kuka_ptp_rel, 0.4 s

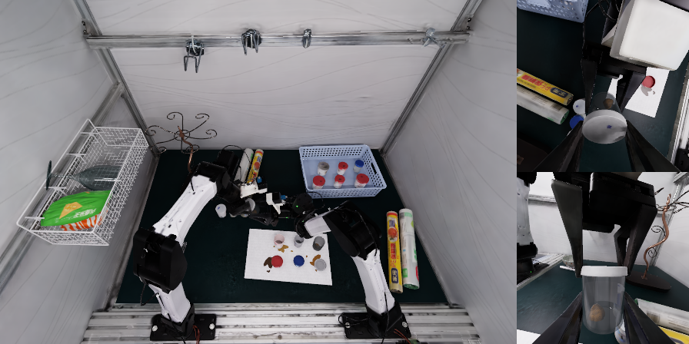R joints 32 132 64 79 -59 4, 347 86 137, -3 99 11, 100 2 9, 45. L joints -21 102 96 -67 23 53, 343 105 178, 9 -46 -89, -97 -23 2, 53. Camera -83 62 905, 62 0 -78, -1 -100 -1

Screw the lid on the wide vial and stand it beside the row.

R: PTP_REL {A1 0.06, A2 -0.18, A3 -0.28, A4 -0.19, A5 0.06, A6 0.26}
R: GRIP(31.9)
L: PTP_REL {A1 0.45, A2 0.00, A3 1.01, A4 -0.81, A5 0.03, A6 -13.49}
L: GRIP(47.2)
